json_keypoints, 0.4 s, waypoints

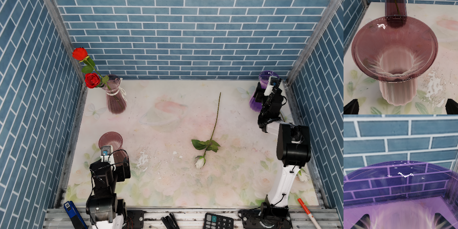R 586 -376 169, 98 -16 -9, -16 -99 1, 67. L 181 322 192, 85 6 -52, 8 -100 0, 93. Camera -224 94 1158, 54 0 -84, 0 -100 0
{"right": {"points": [468.0, -356.9, 179.8, 592.9, -333.0, 168.5, 579.0, -419.2, 169.0]}, "left": {"points": [79.3, 313.9, 255.1, 185.4, 265.4, 192.1, 176.9, 377.7, 192.1]}}

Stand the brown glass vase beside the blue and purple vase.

{"right": {"points": [450.1, -309.6, 231.2, 571.3, -277.9, 226.9, 568.7, -350.1, 227.0]}, "left": {"points": [79.3, 313.9, 255.2, 185.4, 265.5, 192.2, 176.9, 377.8, 192.3]}}
